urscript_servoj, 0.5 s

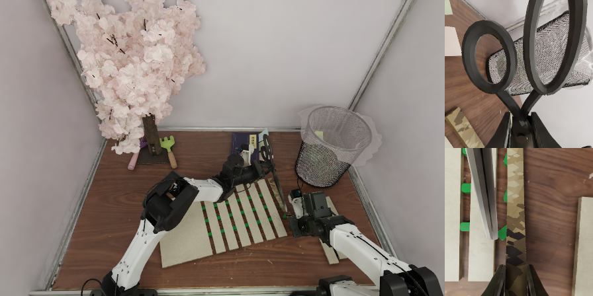R joints 10 65 27 -24 -2 -4, 246 -253 42, 45 12 -88, 26 -97 0, 21. L joints -43 136 87 42 22 -66, 436 -176 124, 43 -89 -12, -28 -26 92, 22. Camera -148 24 888, 66 -1 -75, 0 -100 2
servoj([0.1770, 1.1350, 0.4791, -0.4272, -0.0295, -0.0675]) # right
rq_move(196) # right
servoj([-0.7490, 2.3717, 1.5229, 0.7277, 0.3813, -1.1435]) # left
rq_move(192) # left

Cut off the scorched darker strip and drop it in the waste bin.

rq_move(255) # right
servoj([-0.7507, 2.3993, 1.5199, 0.7335, 0.3706, -1.1436]) # left
rq_move(255) # left
